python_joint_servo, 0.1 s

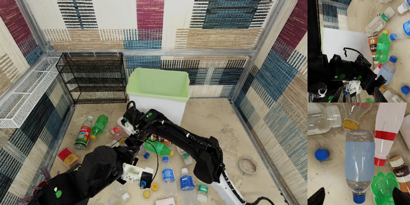R joints 51 139 137 -69 1 1, 353 110 113, 21 24 -95, 75 -67 0, 92. L joints -52 45 54 -38 -10 74, 197 105 285, 66 -56 -49, -49 17 -86, 40. Camera -64 62 804, 70 -5 -71, -5 -100 1
right.servo_j([0.883, 2.421, 2.394, -1.199, 0.021, 0.020])
right.gripper.move(0.092)
left.servo_j([-0.908, 0.788, 0.937, -0.655, -0.181, 1.291])
left.gripper.move(0.040)

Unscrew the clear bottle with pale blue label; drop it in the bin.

right.servo_j([0.884, 2.449, 2.398, -1.170, 0.027, 0.022])
right.gripper.move(0.077)
left.gripper.move(0.041)
